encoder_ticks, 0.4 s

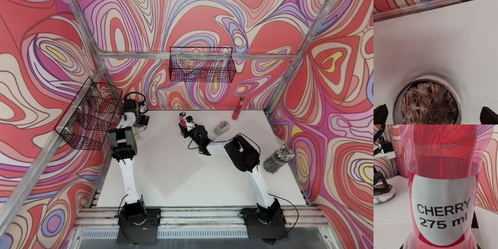R joints 39 137 83 49 4 0, 504 98 126, 81 59 -7, 59 -81 0, 47. L joints 10 136 113 -33 5 22, 586 397 65, 56 0 -83, -19 -97 -13, 93. Camera -130 82 883, 64 -1 -77, -1 -100 1
2497,3604,2990,2610,2092,2053,47,2159,3597,3336,1671,2106,2304,93

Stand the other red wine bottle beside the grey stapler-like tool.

2496,3638,2987,2638,2097,2056,40,2144,3310,2899,1993,2203,2244,75
